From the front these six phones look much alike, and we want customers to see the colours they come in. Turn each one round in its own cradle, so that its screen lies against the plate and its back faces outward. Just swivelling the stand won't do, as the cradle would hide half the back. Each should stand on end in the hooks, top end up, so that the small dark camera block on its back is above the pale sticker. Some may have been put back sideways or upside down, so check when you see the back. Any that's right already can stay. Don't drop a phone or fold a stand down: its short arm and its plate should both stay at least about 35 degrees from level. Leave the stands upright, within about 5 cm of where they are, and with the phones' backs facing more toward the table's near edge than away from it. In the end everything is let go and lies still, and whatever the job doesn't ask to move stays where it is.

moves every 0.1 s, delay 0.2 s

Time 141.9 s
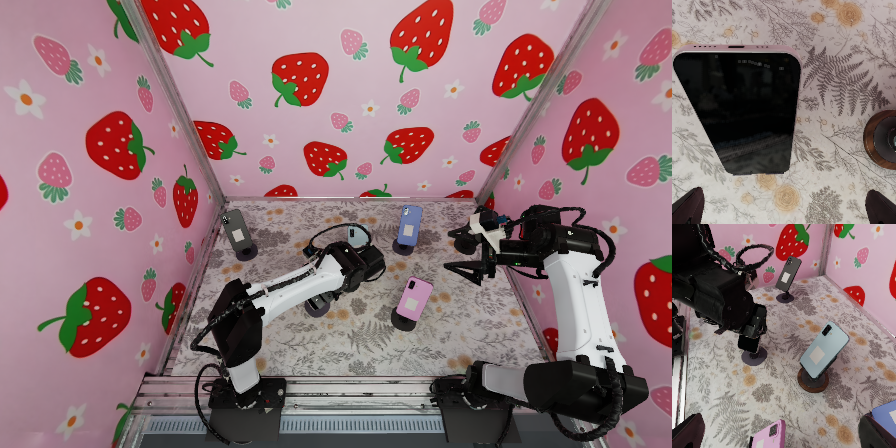C550 R568633342411535531534502594095 L493680344469586541571492570094

L485499489496499505500
L485500490496499506500
L485500490496499506500
L485499491496499506500
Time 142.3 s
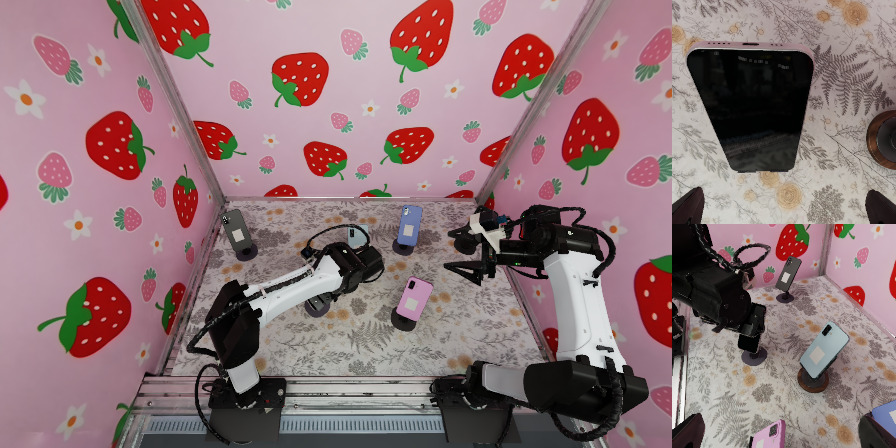C550 R568633342411535531534502594095 L492680343470586541570491571094

L487499492496500505500
L490498494497500504500
L494499496
L497500498
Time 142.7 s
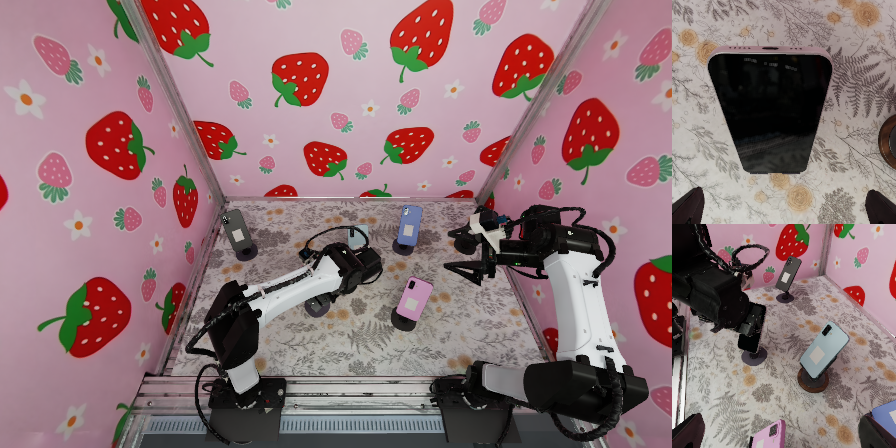C550 R568633342411535531534502594095 L490680341466586538570496571094

hold
hold
hold
hold
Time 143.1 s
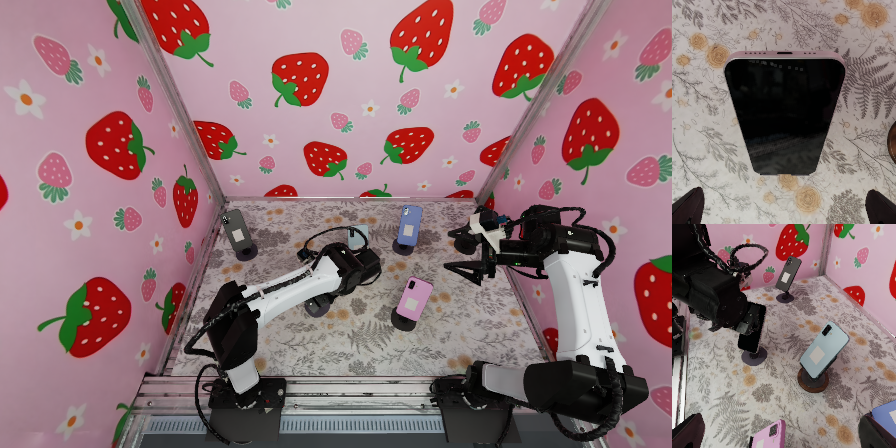C550 R568633342411535531534502594095 L489679341465586537570497571094

L500506506501501498500
L499511512501501497500
L496516515501501497500
L496518518502501496500
L497519517502501496500
L499518516502501496500
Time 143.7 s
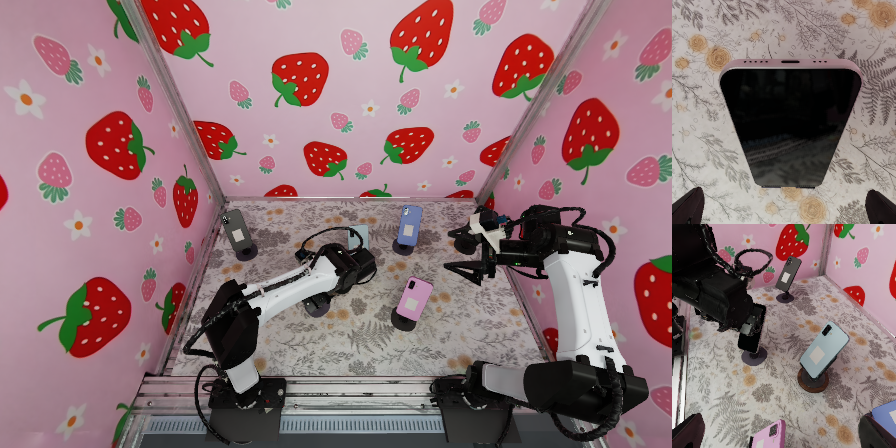C550 R568633342411535531534502594095 L485684343464586536570499572094

L501516516503501496500
L502515514503502497500
L502513513502502497500
L503510512502501497500
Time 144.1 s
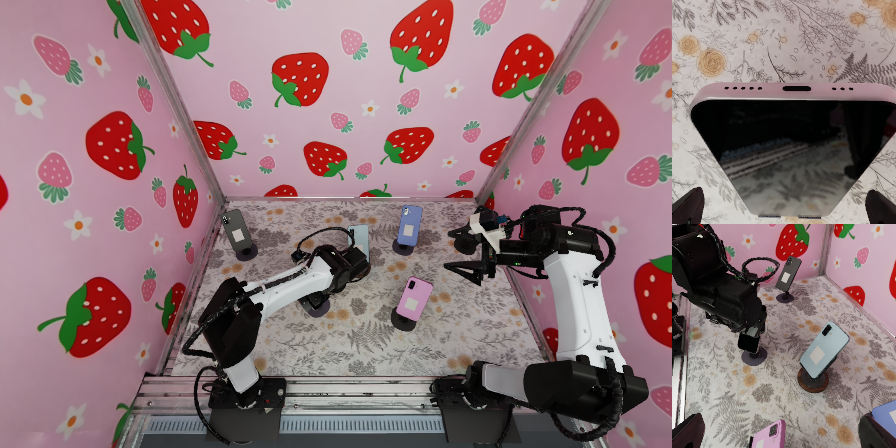C550 R568633342411535531534502594095 L483690345464586535570499572094

L503509511502501497500
L502510510
L502510508
L501507506501500499500
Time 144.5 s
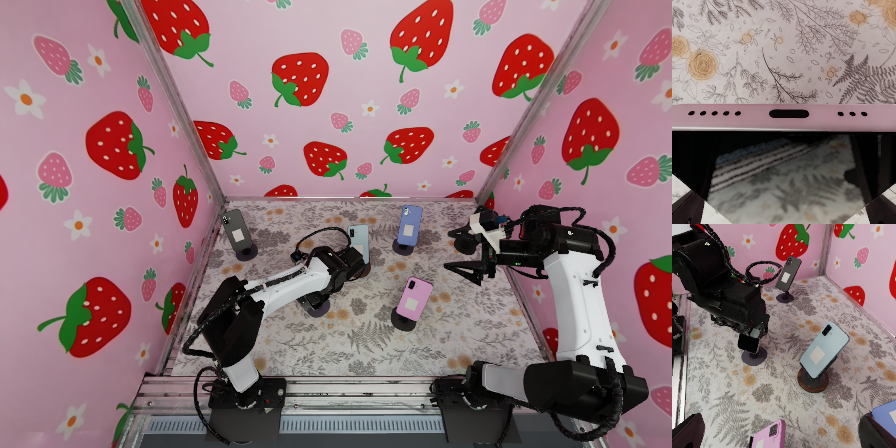C550 R568633342411535531534502594095 L482693347466587536570498571094

L500505503501499500500
L500504502
L501504502
L501503503
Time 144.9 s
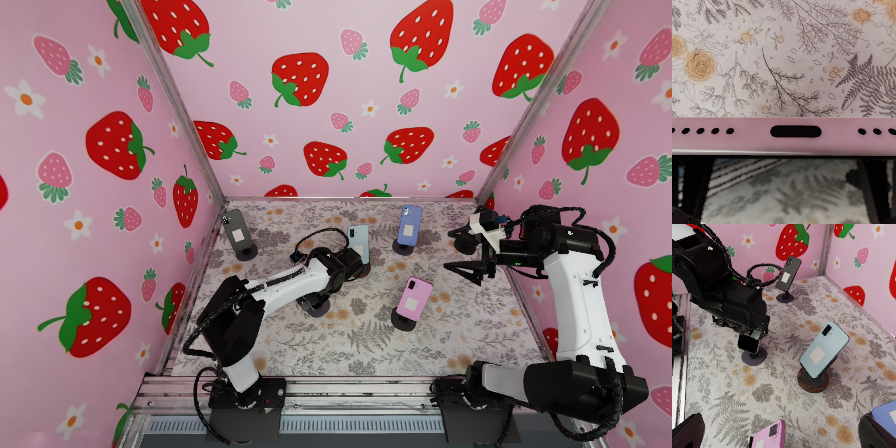C550 R568633342411535531534502594095 L481694347465587536570499571094

L502502503
L502502503
L502502503
L502502503
L502502503
L501502503
L500502502
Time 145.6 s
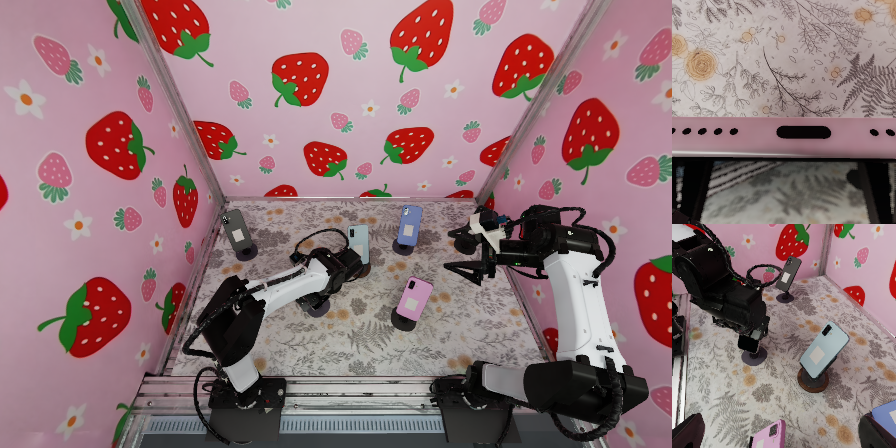C550 R568633342411535531534502594095 L481694347466587536570498572094

L500502501
hold
hold
hold
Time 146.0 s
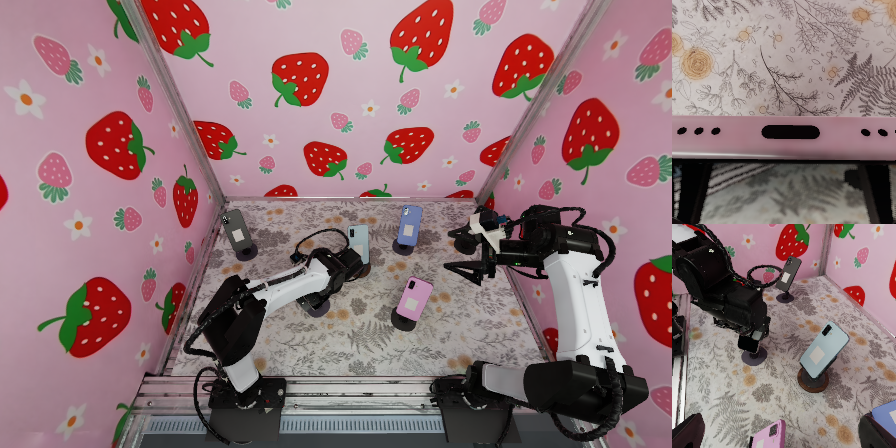C550 R568633342411535531534502594095 L482695348466587536570497572094

hold
hold
L499500500500500500465
L499500501500500500465
L499499501500501500481
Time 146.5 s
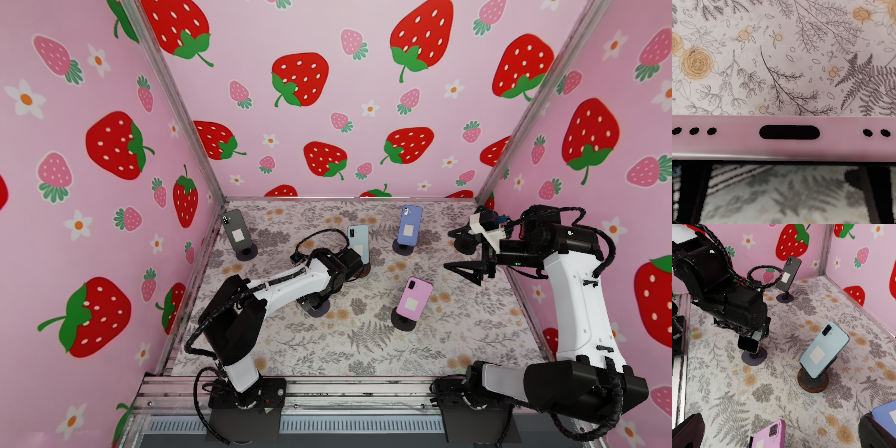C550 R568633342411535531534502594095 L482695348466587536570498572079

L499499501500500500490
L499499500500500500489
L499499501500500500489
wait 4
R496499501503499501500 L498492502
R492498501506497502500 L497485504
R488497500509496504500 L495477505
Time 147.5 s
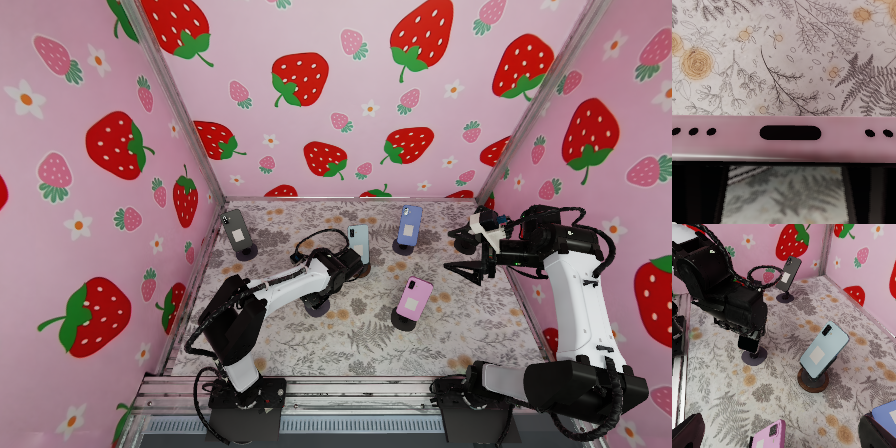C550 R568633342411535531534502594095 L481695348466587536569498572071

R485494499511495506500 L495470505
R483491498512495508500 L498463503500502497490
R482488498513494509500 L499459500500502495490
R481487498514494510500 L504455496499503489490
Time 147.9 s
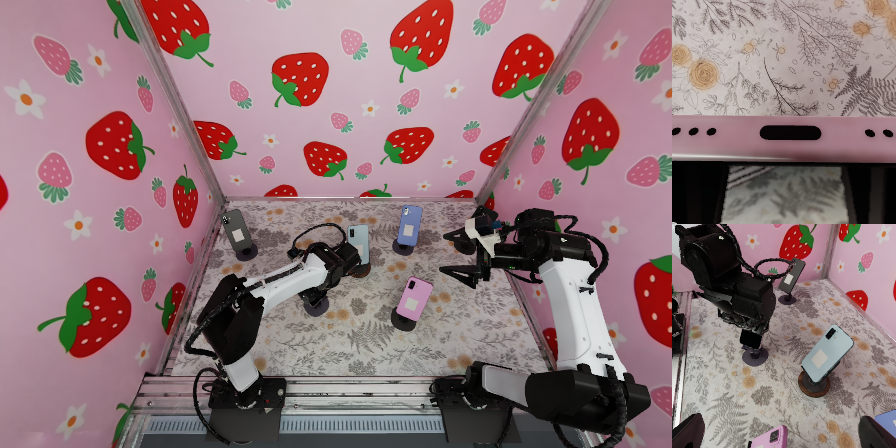C550 R565635341410532530531498595095 L479691350464587535569499573071

R481486499514494510500 L509456493498503484490
R481486499514494510500 L515460489496504479490
R482484500515493510500 L519464488494505475490
R482484500515493510500 L523467487493505471490
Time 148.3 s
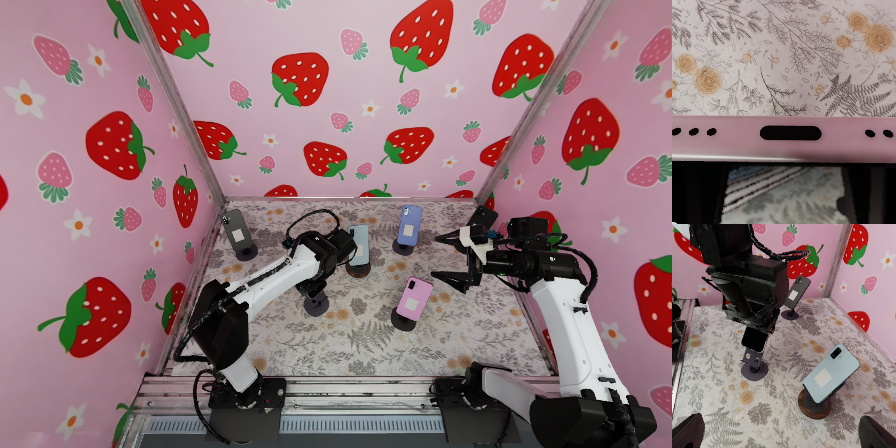C550 R559636339407523529527490596095 L480679351474590535569492572071

R483484500516494510500 L525466487494506469490
R483483501516495509500 L528465487495506468490
R484481502517496508500 L531463487495507467490
R483479501518496508500 L533461489496507466490
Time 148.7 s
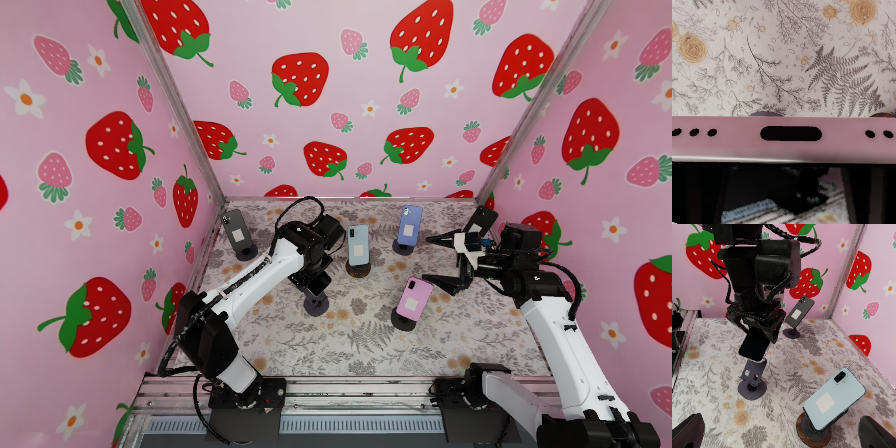C550 R554636338404513526524484596095 L482673348496596528566482573071

R483480500518496509500 L534459491497507464490
R484482500517497509500 L535457491498508464490
R484482501517498509500 L537454492500508463490
R485482500517498509500 L538452493500508462490
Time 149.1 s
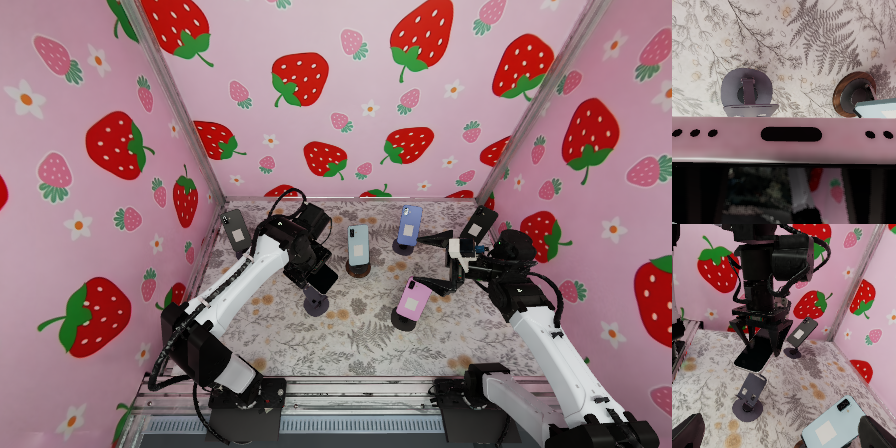C550 R548635337402503520519476595095 L487666346521596520561471574071

R484483500517498509500 L538451492500507462490
R485484500517499509500 L537453491499507462490
R485483498517499509500 L536455490498506462490
R486483498517499510500 L536454489498507461490
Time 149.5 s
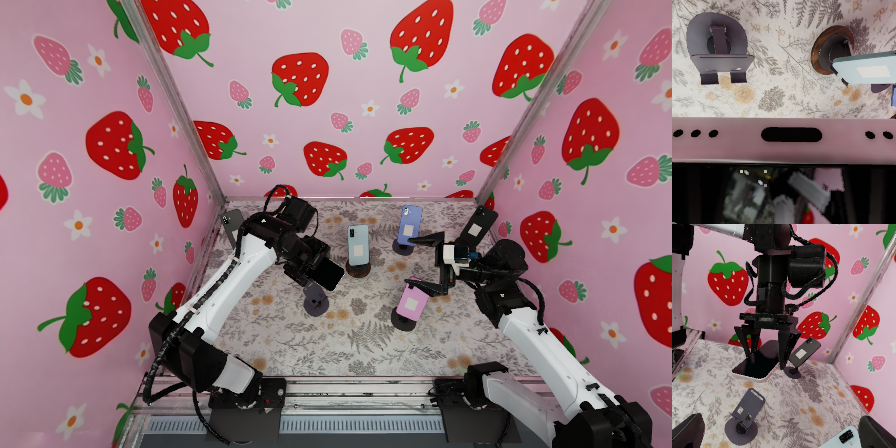C550 R542635335401495514515467593095 L492660344546588515553460575071

R486484497517499510500 L535454488497507461490
R487486497517499510500 L535451488498508461490
R487485497517499510500 L535447489499508461490
R492485498514501509500 L529453490501508468490
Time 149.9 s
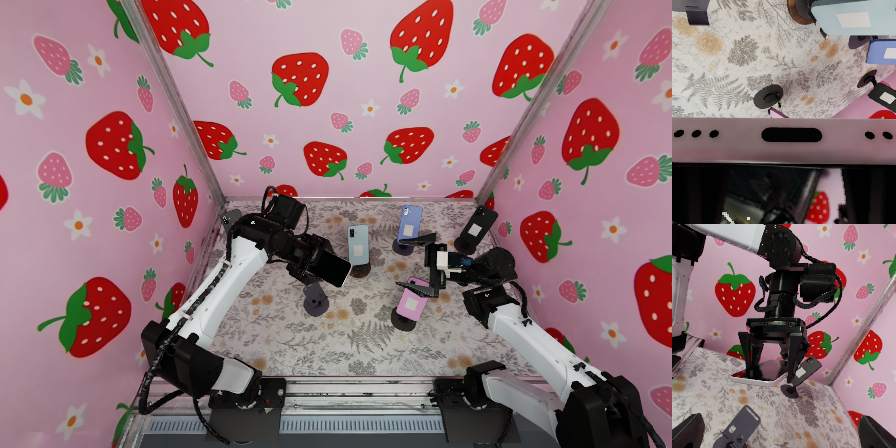C550 R537634334401488508512458590095 L498654343568573509541452578071

R493485499513502508500 L526453490502508470490
R494486499512502508500 L523455490502507471490
R493488500511501508500 L522456489502507472490
R494490501509502507500 L519458490503507476490
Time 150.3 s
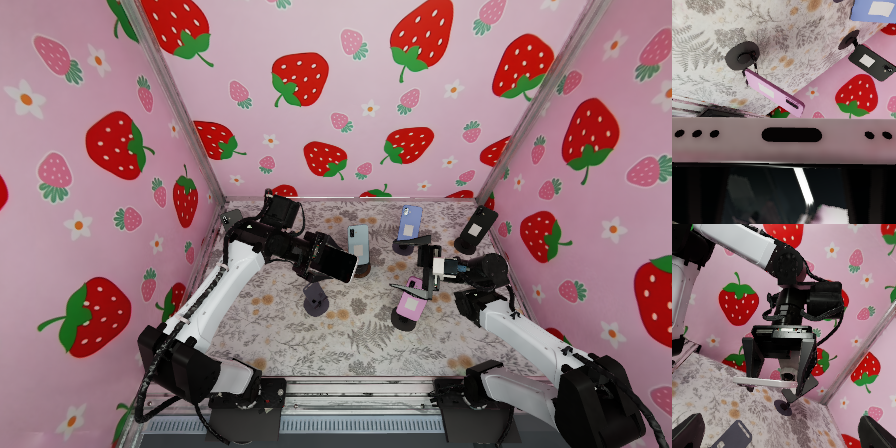C550 R534633332401483503511449586095 L502649342581558506531448579071

R496490501508502507500 L518458490504508477490
R496490500507502507500 L516459490504508478490
R496491501506502506500 L515461489504508479490
R495492501506502506500 L514460489504507479490
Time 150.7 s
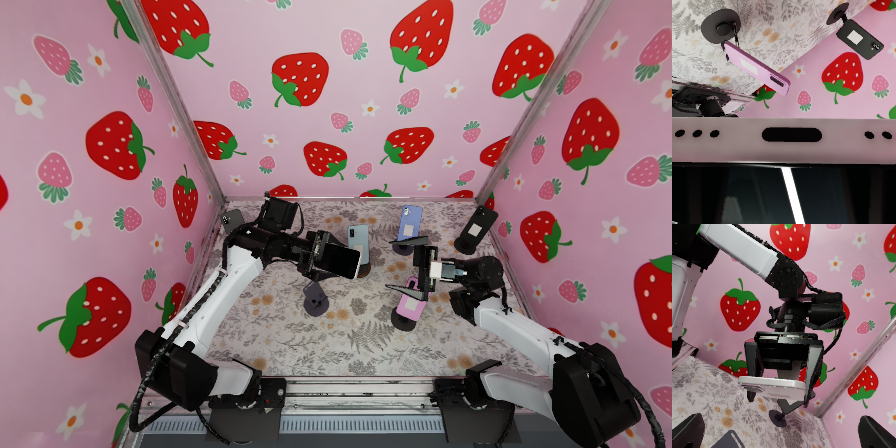C550 R532632332402480499510444582095 L505646341588548505525446581071

R497492502505503506500 L512462489505507481490
R497493503505503506500 L511463488505508482490
R497493503505503505500 L511463488505508483490
R498493503504503505500 L510466488505508485490
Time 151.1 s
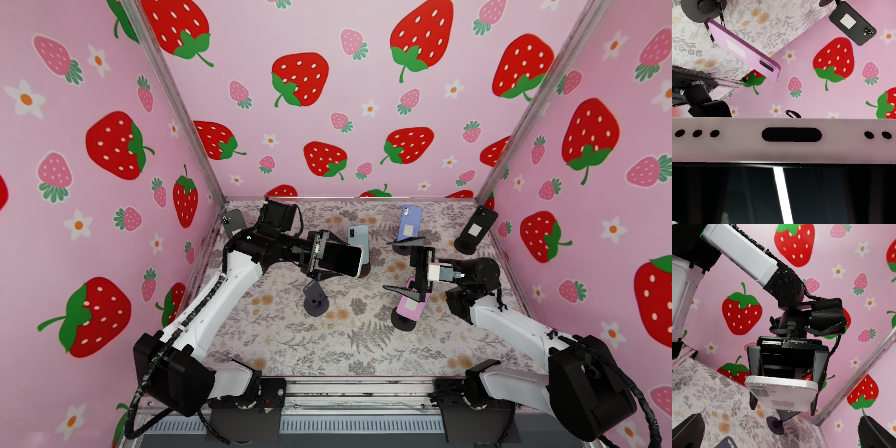C550 R530632331402479497510442581095 L507643341592540505519446582071

R499493503503503505500 L508468487505508487490
R500493504503504505500 L508469487506508488490
R500493504502504504500 L507471486506508489490
R500493504502504504500 L507471486507508489490
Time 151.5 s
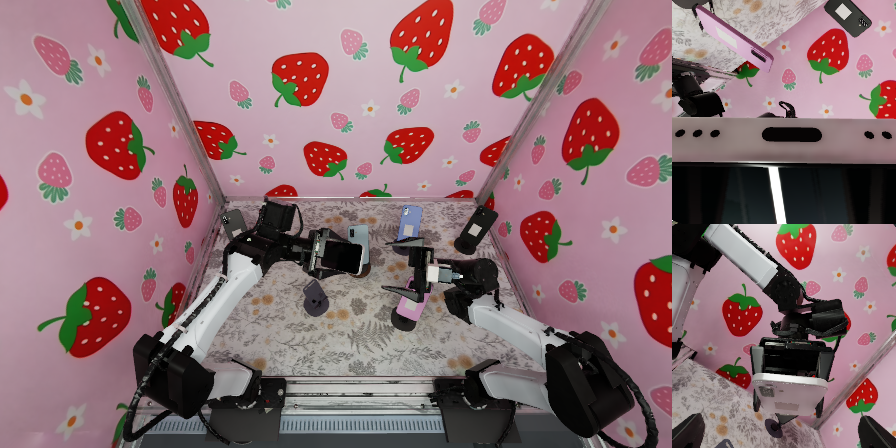C550 R530632331402478496510441580095 L508642342593536505517446583071

R500493504502504504500 L506472486507508490490
R500494503502503504500 L505474488506508491490
R501496503502502503500 L504482491504506493490
R500498502 L504488494502505495490
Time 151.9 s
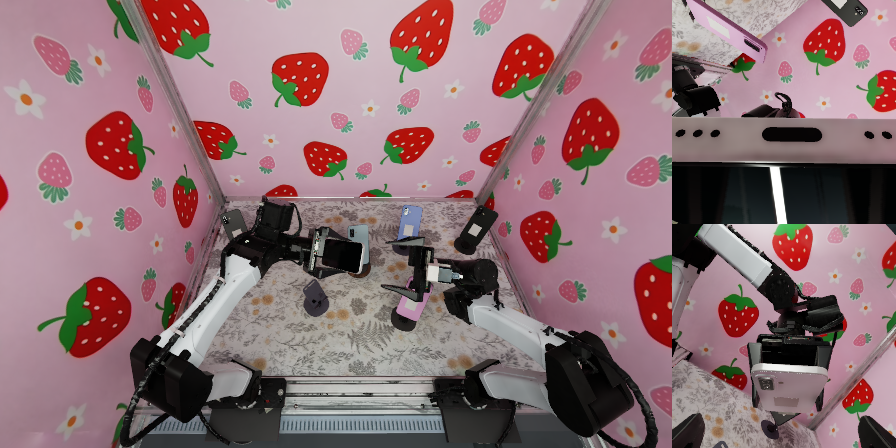C550 R530631331403476498513441579095 L508638340595531504516443580071

L503492497502503497490
L502496498
L501498499
hold
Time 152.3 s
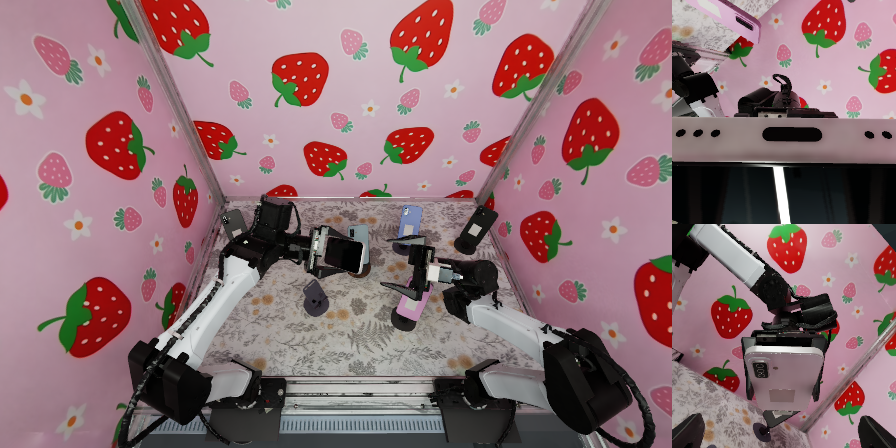C550 R530630332403474499515439578095 L509635339596527500516441579071

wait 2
R493497502
R486494504500501500500
R478492506
R474489508
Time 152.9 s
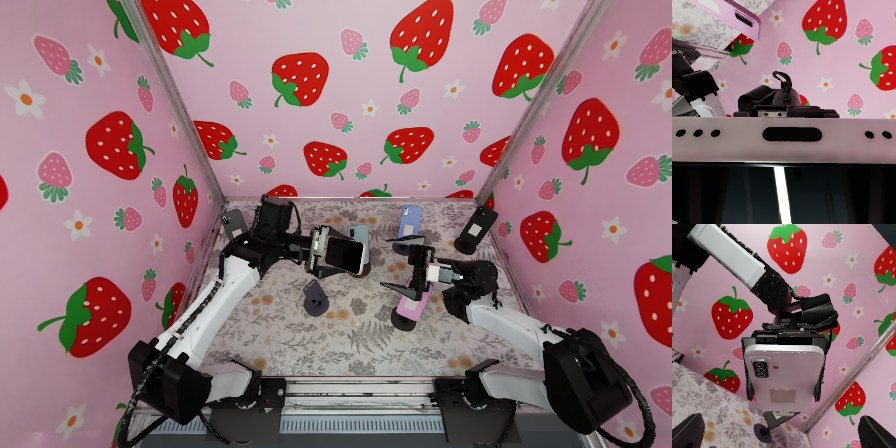C550 R528631331403475498514441579095 L509635339596527500516440579071

R473488509501503501500
R473490509501503501500
R482492508502503501500
R485491507502503501500
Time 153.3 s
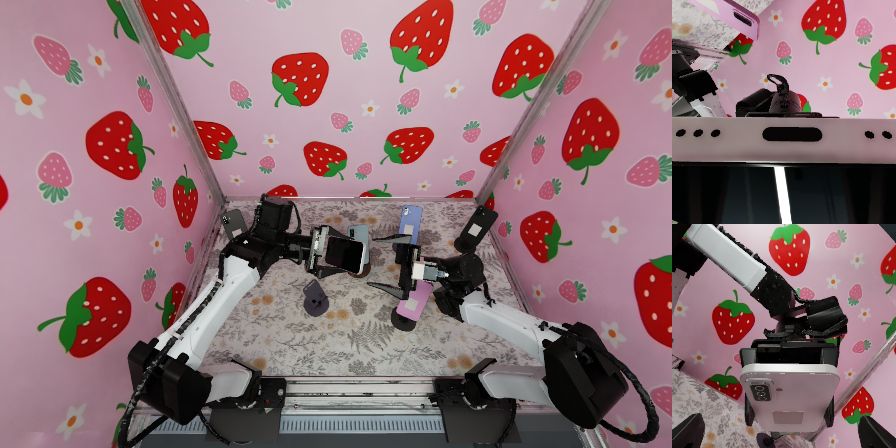C550 R519629331403474497513441580095 L509635339596526500516440578071

R487489505503503501500
R485487503504502501500
R490488503504502501500
R492490504503502501500
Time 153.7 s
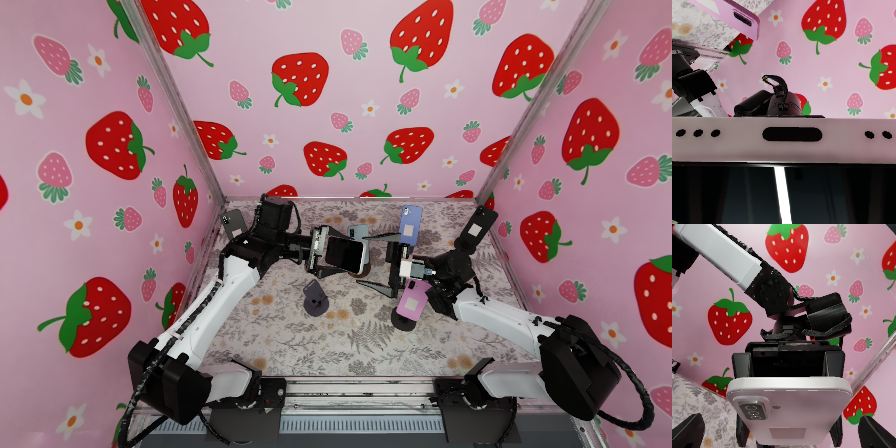C550 R515628332403474498514442580095 L509635339596526500516440578071

R492490503503502501500
R491489501503501501500
R491488501504501501500
R493491500503500501500
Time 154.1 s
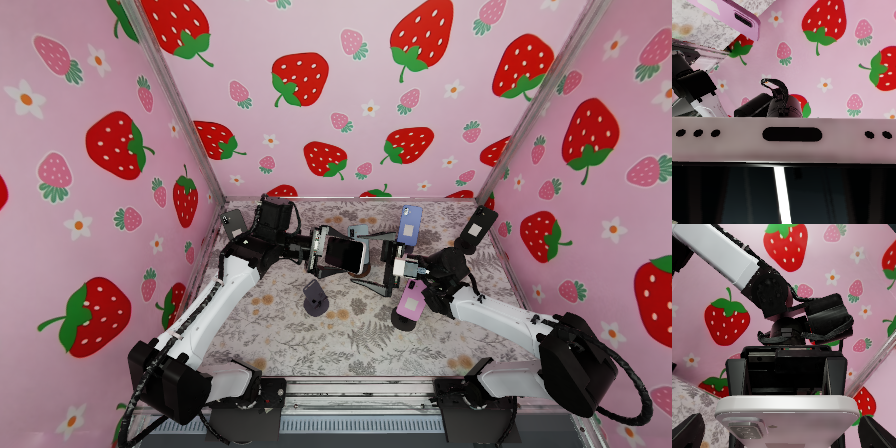C550 R512628333403474499515442580095 L509635339596527500516440579071

R494494500503500501500
R496494499503500501500
R498493500503500501500
R499492500504500502500
